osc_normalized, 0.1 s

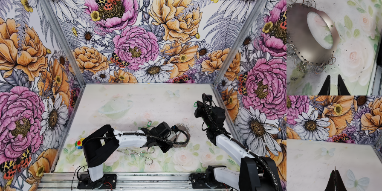R 382 -282 203, 97 12 -20, 12 -99 0, 2. L 175 -106 61, 6 -65 -76, -85 -43 30, 12. Camera -138 58 886, 65 0 -76, 0 -100 0

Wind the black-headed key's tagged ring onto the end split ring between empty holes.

[0.003, -0.022, 0.000, -0.002, 0.001, -0.021, 1.00, 0.001, -0.003, -0.012, 0.000, 0.000, 0.000, 0.74]
